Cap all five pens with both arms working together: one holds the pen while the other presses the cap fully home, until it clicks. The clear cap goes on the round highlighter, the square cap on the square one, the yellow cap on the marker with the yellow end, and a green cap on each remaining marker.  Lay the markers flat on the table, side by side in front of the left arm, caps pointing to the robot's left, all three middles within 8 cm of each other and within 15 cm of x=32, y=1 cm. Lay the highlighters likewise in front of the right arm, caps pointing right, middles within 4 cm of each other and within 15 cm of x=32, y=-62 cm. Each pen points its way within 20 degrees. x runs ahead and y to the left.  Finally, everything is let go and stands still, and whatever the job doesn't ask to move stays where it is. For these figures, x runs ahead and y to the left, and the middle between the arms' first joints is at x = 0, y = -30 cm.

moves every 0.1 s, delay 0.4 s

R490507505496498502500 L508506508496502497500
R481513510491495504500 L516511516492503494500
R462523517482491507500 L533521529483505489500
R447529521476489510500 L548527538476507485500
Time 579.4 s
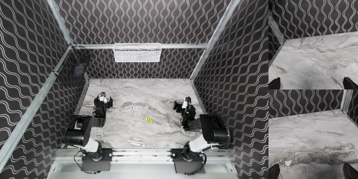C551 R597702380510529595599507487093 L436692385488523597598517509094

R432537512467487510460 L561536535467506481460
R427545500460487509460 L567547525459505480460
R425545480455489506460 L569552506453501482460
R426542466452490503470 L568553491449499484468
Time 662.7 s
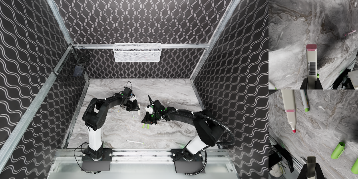C551 R514709339432574498574568499011 L509709365567575500575433502011

R494491508503499503490 L508491505502501496490
R495491507502499503490 L506493503502501496490
R495492507502499503490 L504496500
R495492507502499503490 L502500498
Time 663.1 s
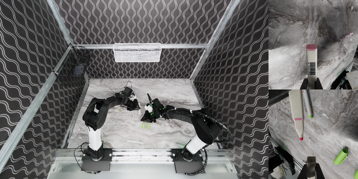C551 R513709341432573499573568499011 L510708367568574502573432502011

R496493505502499503490 L500501497
R497496503 L499502497
R498497501 L499502497
R498498501 L498503498
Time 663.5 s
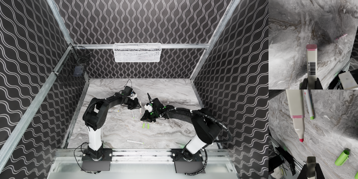C551 R513708342432573500573568499011 L512706369571571504571429500011

R498498501 L498503498
R499499501 L498503498
L498502498
hold
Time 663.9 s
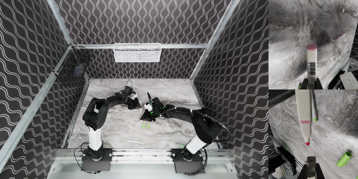C551 R512707343431572500572569500011 L512706368571570504570429500011

hold
hold
hold
R500501502
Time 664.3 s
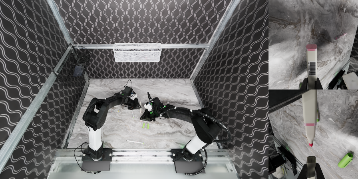C551 R512707343430571500571570501011 L512706368571571503571429501011

R500501503499499501490
R500501505
R500500505
R499499504
R499499503
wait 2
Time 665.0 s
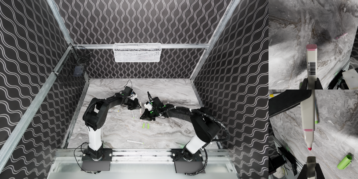C551 R512707345429571500571571501011 L512707368571571503571429501011

R501501499
R501501498
R501501498
R501501498
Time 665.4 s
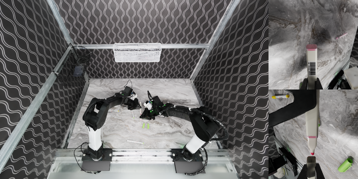C551 R511707346429570500570571502011 L512707368571571503571429501011

R501501499
hold
hold
hold
hold
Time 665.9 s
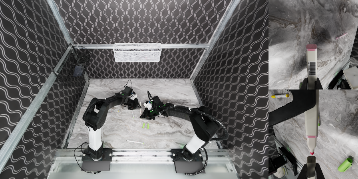C551 R511707346429570500570571501011 L512707368571571503571429501011

hold
R500500501
R500500502
R500500503
R500499503
R500499502
R500500502
R500500502
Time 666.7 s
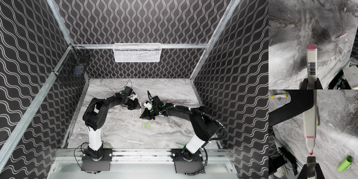C551 R512707346429570499570571501011 L512707368571571503571429501011

R500500503
R500500504
R500500504
R500500505
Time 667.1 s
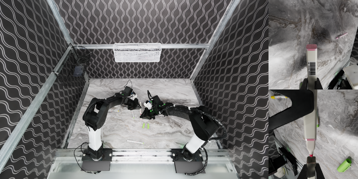C551 R511707347429570499570571501011 L512707368571571503571429501011

R500500503
hold
hold
hold
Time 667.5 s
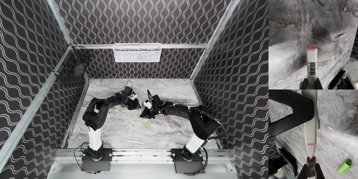C551 R511707348429570499570571501011 L512707368571571503571429501011

hold
R501500502
R500500504
R500500508
R500500511
R500500512
R500500513
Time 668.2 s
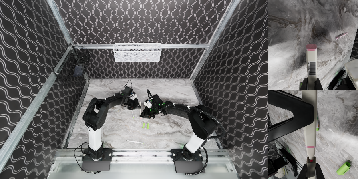C551 R511707349429570499570571501011 L512707368571571503571429501011

R500501513 L501500495
R500501514 L501500490
R501500515 L502500486
R502499518 L504498483
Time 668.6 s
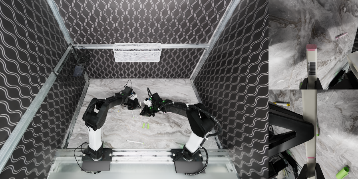C551 R511707353429570500570571501011 L512706368571571503571429500011

R504498519501504500490 L506497484500505499491
R505499519502506499490 L508498485500506499491
R506500518502507499490 L509499485499507498491
R505500518502508498490 L509500485499507498491
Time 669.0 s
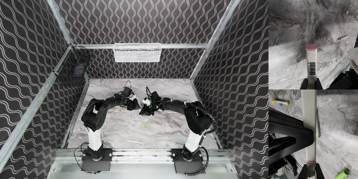C551 R510707354429570495570571504011 L510707368569572506572431504010

R505500517502508498490 L509500485499507499491
R505500517502508498490 L509500485499507499491
R505500517502507498490 L508500485498507499491
R504500516502507499490 L508500485498506499491
